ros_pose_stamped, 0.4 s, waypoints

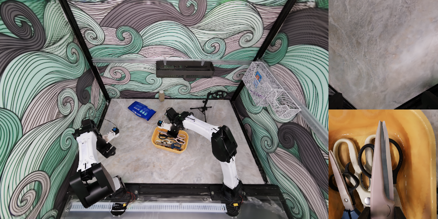R 338 18 73, 12 24 -96, 93 -37 3, 26. L 202 390 138, 14 -10 -99, -60 -80 -1, 88. Camera -124 65 893, 64 0 -77, 1 -100 1
right_pose: {position: {x: 0.3379, y: 0.0180, z: 0.0732}, orientation: {x: -0.819, y: -0.557, z: -0.120, w: 0.066}}
right_gripper: {position: 0.0256}
left_pose: {position: {x: 0.2021, y: 0.3901, z: 0.1380}, orientation: {x: 0.945, y: -0.316, z: 0.082, w: 0.024}}
left_gripper: {position: 0.0883}

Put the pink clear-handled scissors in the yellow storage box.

right_pose: {position: {x: 0.3373, y: 0.0206, z: 0.0437}, orientation: {x: -0.818, y: -0.560, z: -0.109, w: 0.070}}
right_gripper: {position: 0.0205}
left_pose: {position: {x: 0.2020, y: 0.3901, z: 0.1378}, orientation: {x: 0.945, y: -0.315, z: 0.082, w: 0.024}}
left_gripper: {position: 0.0890}
